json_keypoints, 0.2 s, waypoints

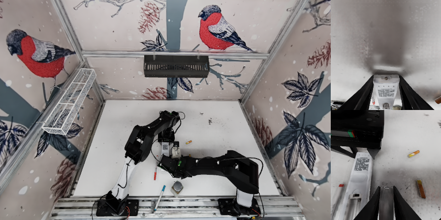R 250 5 37, 70 -5 -72, -2 -100 4, 24. L 348 66 16, -13 6 -99, -1 -100 -6, 49. Camera -99 85 884, 64 -2 -76, -1 -100 2
{"right": {"points": [166.9, 10.5, 123.1, 250.8, 26.6, 36.1, 249.8, -17.1, 38.0]}, "left": {"points": [363.5, 58.6, 135.0, 347.8, 31.9, 14.1, 348.7, 100.5, 18.3]}}

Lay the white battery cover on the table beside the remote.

{"right": {"points": [170.9, -0.7, 119.6, 256.5, 11.1, 34.8, 255.8, -21.2, 35.7]}, "left": {"points": [365.1, 54.6, 130.3, 351.0, 45.7, 10.8, 351.1, 71.5, 11.7]}}
